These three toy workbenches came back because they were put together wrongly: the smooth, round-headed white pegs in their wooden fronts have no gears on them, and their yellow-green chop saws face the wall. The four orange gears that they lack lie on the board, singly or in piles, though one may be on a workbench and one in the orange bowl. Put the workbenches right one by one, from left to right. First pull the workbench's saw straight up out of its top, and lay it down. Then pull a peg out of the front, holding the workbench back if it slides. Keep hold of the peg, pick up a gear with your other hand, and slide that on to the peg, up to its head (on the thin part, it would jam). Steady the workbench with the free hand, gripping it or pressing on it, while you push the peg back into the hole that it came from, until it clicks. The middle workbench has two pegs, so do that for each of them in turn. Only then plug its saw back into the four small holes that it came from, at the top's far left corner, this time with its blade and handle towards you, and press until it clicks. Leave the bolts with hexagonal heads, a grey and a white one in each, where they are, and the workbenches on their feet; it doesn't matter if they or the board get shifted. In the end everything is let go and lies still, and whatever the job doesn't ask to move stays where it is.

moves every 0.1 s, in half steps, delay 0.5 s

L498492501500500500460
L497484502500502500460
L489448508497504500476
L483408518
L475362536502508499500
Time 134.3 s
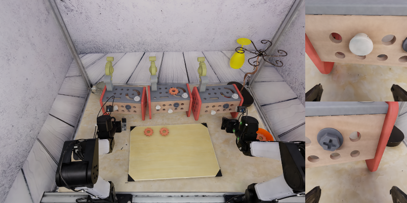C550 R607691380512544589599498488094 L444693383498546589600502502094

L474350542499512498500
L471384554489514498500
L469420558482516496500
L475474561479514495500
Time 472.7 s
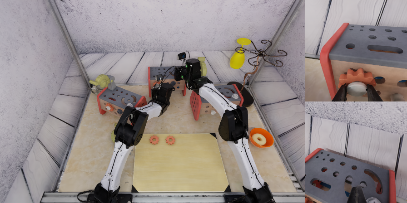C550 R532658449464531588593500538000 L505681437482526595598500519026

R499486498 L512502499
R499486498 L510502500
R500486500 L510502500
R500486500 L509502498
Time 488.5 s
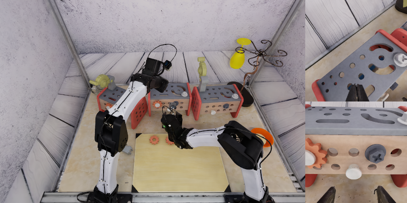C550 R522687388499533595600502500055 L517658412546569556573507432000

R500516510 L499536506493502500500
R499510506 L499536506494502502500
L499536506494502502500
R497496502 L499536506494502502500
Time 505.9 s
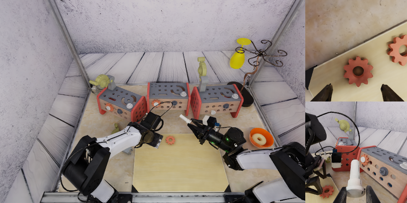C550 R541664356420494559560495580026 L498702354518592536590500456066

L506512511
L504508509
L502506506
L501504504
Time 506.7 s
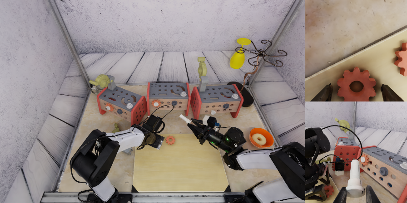C550 R541664356420494559560495580026 L500708357519591538590500456066

hold
hold
hold
L502500499500502500471
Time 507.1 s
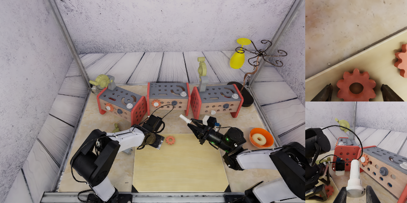C550 R541664356420494559560495580026 L500708357519591538590500456066

L502500499500502500471
L502500499500502500485
L500500500500500500488
L500498500500500500488
L500500500500500500488
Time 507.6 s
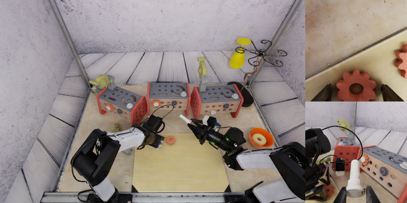C550 R541664356420495559560495580026 L500709357519591538590500456060

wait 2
L500496500
L500496500
L501482502499500498490
L504470502498500497490
L514448512486502485490
L525428524477500472490
L538408544465500449490
L543408545451502434490
L549408533439510421490
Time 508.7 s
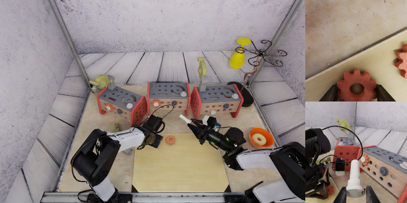C550 R541664356420495559560495580026 L500709357519591537590500456050

R498500501 L557400520433516413490
R493500508 L566376506436522403490
R488500511 L570354498439524398490
R481496522 L568342484442526399490
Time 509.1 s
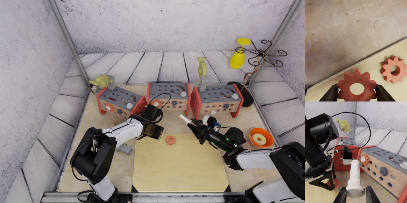C550 R541664356420495559560495580026 L504696367535589529589478460050

R474486529502502503490 L563336481447526402490
R469478533504502505490 L553364473455522419490
R471478531504504505490 L540388470462518436490
R479480525504504505490 L526424471472512456490
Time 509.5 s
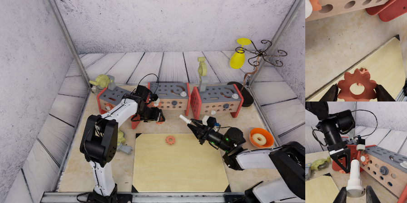C550 R541666356420496559560496580026 L511682376570571505569435468050

R485482521504504505490 L519448478480508470490
R492482516504504505490 L512464483487504480490
R494480512504502505490 L507474490490504487490
R496476511505502506490 L504476489493504490490
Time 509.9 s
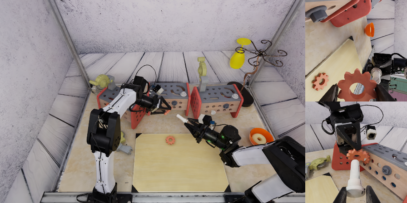C550 R537666359419497559559496581026 L519664376591539487536409478050

R494476509505502506490 L503470490497504490490
R496476508505502506490 L504470492497504490490
R496476508505502506490 L504472492497504490490
R496478508505502504490 L502474493498502491490
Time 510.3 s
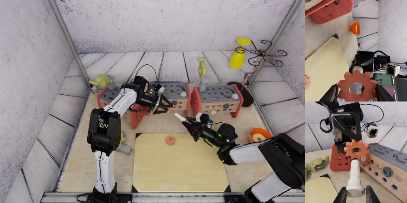C550 R536667361420498560560497580026 L521661375594531484528405483050

R498484504 L504480495498502494490
R498490501 L502486496
R500494500 L500490497
R502496499 L500494497
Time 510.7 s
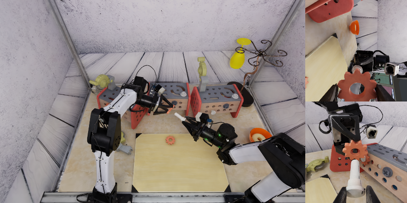C550 R536666361420497560560497580026 L521661374594529483526405485050

R502496499 L500496497
R502496499
R502496499
R502496499
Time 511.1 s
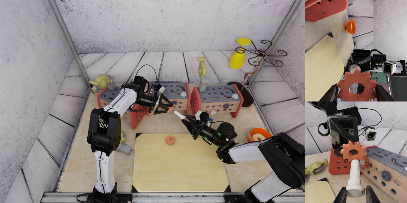C550 R535665362421495560561497579026 L521658374595526482523404485050

R502496499
hold
hold
hold
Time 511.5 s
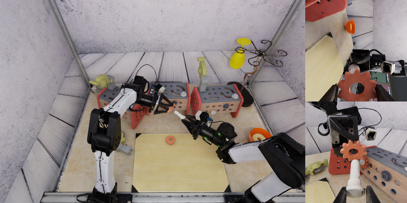C550 R535665362421495561561497579026 L521658373595525482523404486050

R499496498
hold
R497498500
R496498501
R491496502 L498504501
R490494503 L498504501
R488494504 L500504500
R489496506
R488498507 L498504501
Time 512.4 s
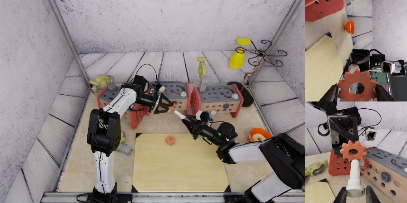C550 R535664362421495561561497579026 L521657373595525482523404485050

R486500508
R484500512 L498504501
R481502514493502498490
R477504519490502493490
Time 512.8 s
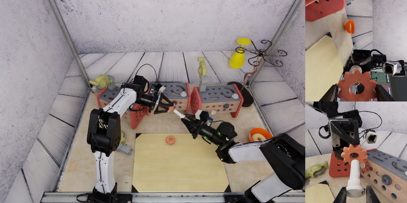C550 R534662362420493560560496580026 L521657373595525482523404485050

R474508522485502486490
R472506523482502479490
R474506522477502472490
R477510519476502471490
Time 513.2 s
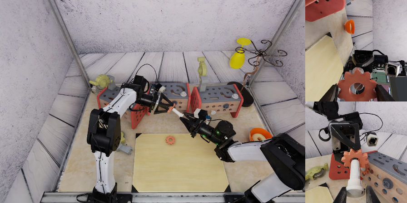C550 R532660363420493560560496580026 L521657373595525482523404485050

R479512515477502472490
R482518513482502479490 L501504502
R486518511487502482490
R487518510493502490490
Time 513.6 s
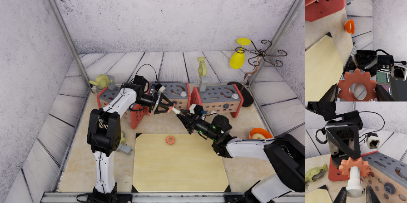C550 R528658367420501560560497580026 L521657373595525482523404485050

R487518510496502495490
R487514510504500505490
R486512511507500510490
R486510511512500516490
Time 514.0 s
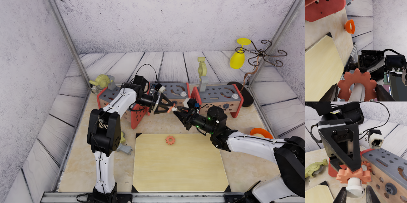C550 R525657369421512560560498580026 L521658373595526482523404485050

R486508505514498519490 L505500494
R488506504514498519490 L508500491
R486502505513498520490 L508500491
R487500502510498517490 L508498491
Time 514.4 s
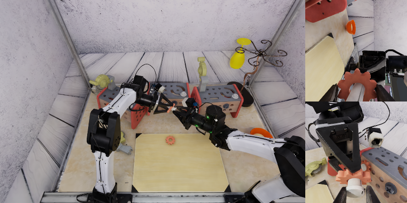C550 R524657370421512561561497579026 L520658374595526483524404484050

R487500502508498514490 L509498488
R491498502506500511490 L507500490
R494502502503500508490
R496502501502500506490
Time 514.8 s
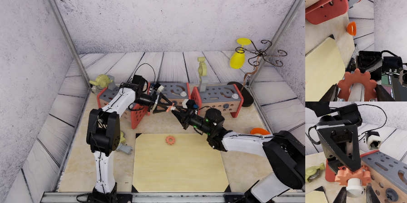C550 R523658371421503561561496579026 L520658375595527484524404484050

R494502499
R496504501
R496504501
R497504500
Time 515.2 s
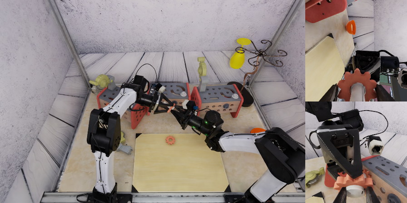C550 R522658371420497561561496579026 L521658374595527482524404484050

R497504500
R499504498
R499504498
R499504498
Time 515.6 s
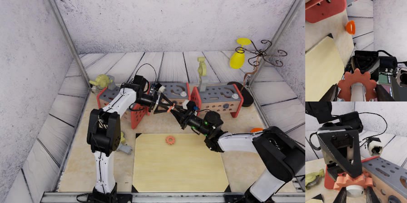C550 R522657372421494560561496579026 L521658374595526483523404484050

R500504500
R500504500
R500504500
hold
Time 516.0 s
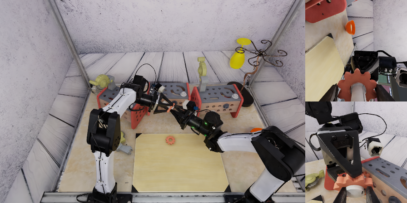C550 R521657372421494561561497579026 L521658374595526483523404485050

L502500499500500500519
L502500499500500500519
L500500500500500500515
R502504503 L489496516506496501500
R504504505 L482494523506494501500
R504502505 L484494522507494500500
R502502503 L489494518507494500500
L495498514506498501500
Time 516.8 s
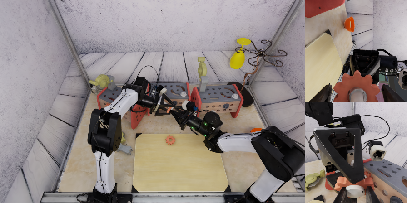C550 R521657371420494560560497580026 L524658370594525478523403487068

L500498507
L501500504
L500506503
L498510501
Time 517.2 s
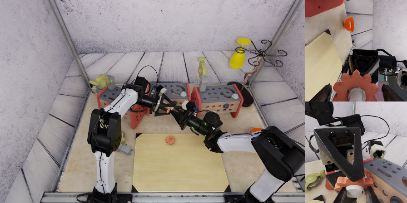C550 R521658371420494560560497580026 L522658372595525480523403487068

R502500499 L490506507
R503500498 L484504515
R511504492 L469498528500498503500
R521508485 L457494532501498504500
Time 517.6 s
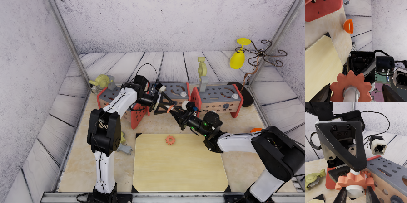C550 R521658371420495560560497580026 L522656373595525481522404485068

R523518488496510501490 L454492539510502507500
R525520494491518502490 L457494539518504514500
R509520516488538504490 L470504540535508524500
R496526535482556506490 L479514538549508533500
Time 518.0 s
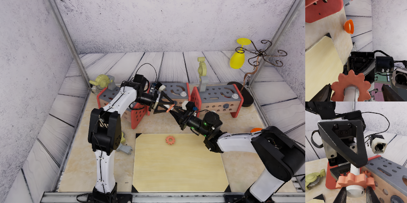C550 R521658371420495560560497580026 L520656375595525482522404483068

R484550542478570504490 L495526546565508541460
R485572554476582501490 L504536559576506546460
R499594548476592498490 L514544582586502548460
R512600536479598495490 L522544601594500550471
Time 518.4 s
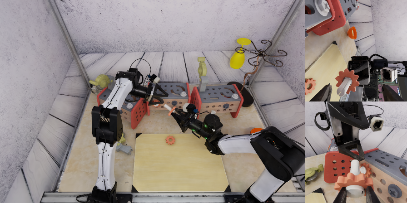C550 R523663371425499566566499575026 L513652386594531486526408470068

R526594525486596495490 L525540618600496548481
R536588518490592493490 L522534631602492544500
R545566524488574494490 L515528621593488538500
R545546527485556494490 L511510612587488530500
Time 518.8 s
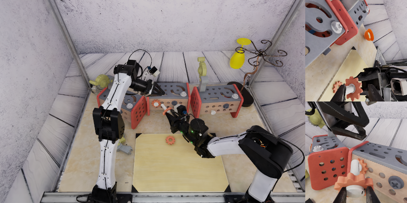C550 R515672376448507585586504551026 L512654394586551498541430441020

R539526529480536497490 L506494582569490519500
R529522529476522498490 L507476560554492509500
R528526524478514497490 L505476536538494504500
R525522517479508495490 L507478522527496503500
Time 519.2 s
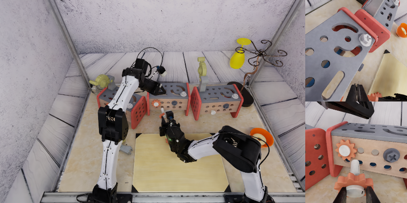C550 R514686379485515598599501515026 L516667408572566521552469420000

R515516506486504498490 L505480514518496501500
R506506501491502502490 L506480508514498502500
L507480502510498500500
R501492502 L507480500508498501500
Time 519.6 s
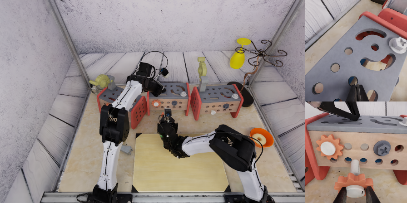C550 R516687383499523597600501501026 L516671417566565538555492417000

R500490503 L507480500508498501500
R500488503 L507480500508498501500
R500486503 L506480498507498500500
R502488503 L506480498
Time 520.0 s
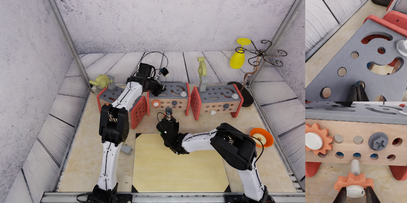C550 R518691384502529596600498499026 L516672419566563541556496417000

R501488502 L504480499
R501488502 L501482502
R500490500 L500486503
R500494500 L498492501
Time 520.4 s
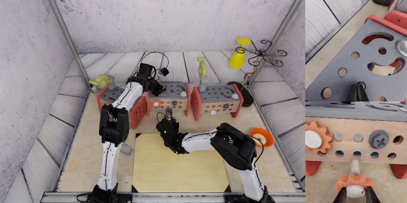C550 R518691384501530595600499499026 L516672419564563543557499418000

hold
hold
hold
hold
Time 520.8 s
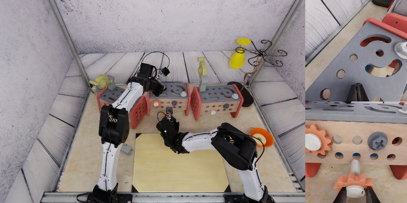C550 R518690384501530595600500499026 L517669419565562544556500417000

hold
R501500502
R501500504
R503500508
R503500510
R502500513
R500500513
R497502512
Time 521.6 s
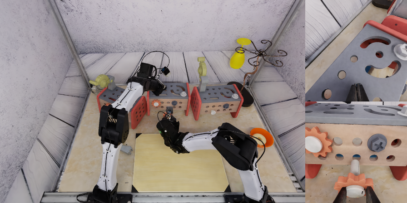C550 R519689384501530596600501498026 L517669419565562545557500418000

R497504510
R496506508
R496510505
R496510505
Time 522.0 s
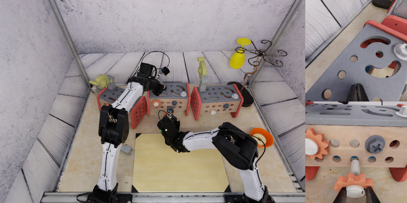C550 R520689386502530595600501498026 L517669419565562545557500418000

R495510504
R495510504
R495510504
R495510504
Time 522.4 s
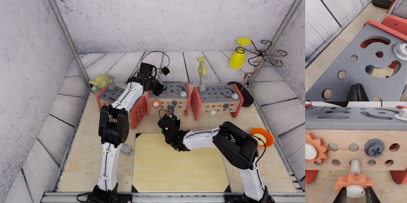C550 R520688387502529596600502498026 L517669419565562545557500418000

R497510502
R497510502
R500508500
R500508500
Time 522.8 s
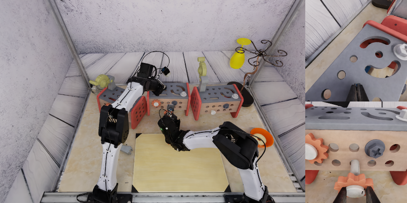C550 R520688387501529596600501498026 L517669419565562544557500418000

R502506499
R502506499
R502506499
R502506499
